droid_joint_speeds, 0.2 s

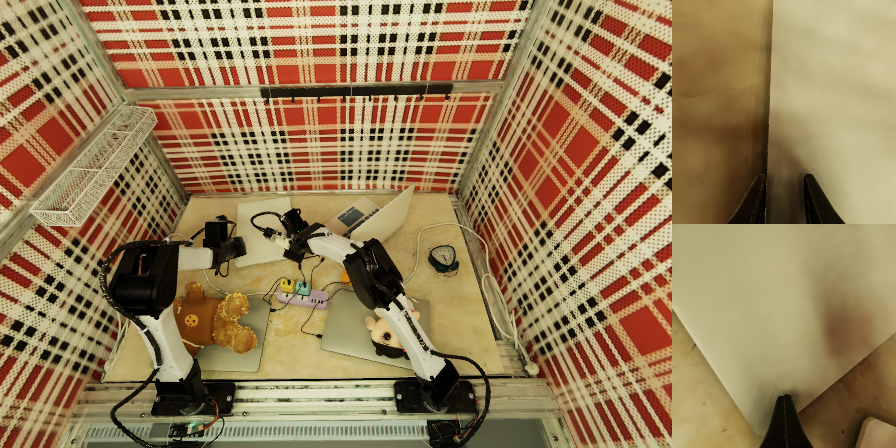R joints 42 141 114 -29 -1 -32, 454 98 29, 40 37 -84, 90 -34 28, 0. L joints -2 113 57 10 -2 -16, 475 295 26, 68 -1 -73, 18 -97 17, 27. Camera -130 -71 870, 64 1 -77, -1 -100 -2

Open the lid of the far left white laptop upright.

[0.00, 0.04, 0.06, -0.03, -0.04, -0.01, 1.00, 0.01, -0.01, 0.01, -0.02, -0.01, -0.01, 0.73]
